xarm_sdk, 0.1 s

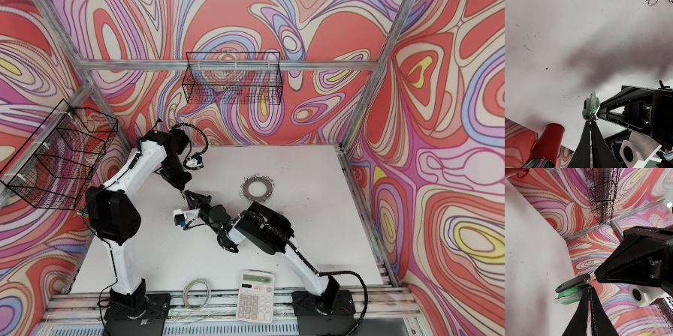R 357 174 134, 67 72 16, 16 -35 92, 2. L 369 196 164, -1 0 -100, -64 -77 1, 1. Camera -121 -65 873, 63 -1 -77, -2 -100 0
right.set_servo_cartesian([357.1, 174.3, 134.5, 80.4, -20.7, 140.4])
right.set_gripper_position(15)
left.set_servo_cartesian([368.8, 195.7, 164.3, 179.3, 0.5, -40.0])
left.set_gripper_position(14)

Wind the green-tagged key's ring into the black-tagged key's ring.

right.set_servo_cartesian([354.7, 175.5, 134.9, 81.1, -33.1, 139.0])
right.set_gripper_position(0)
left.set_servo_cartesian([368.6, 196.8, 165.4, 179.6, 0.6, -40.1])
left.set_gripper_position(0)
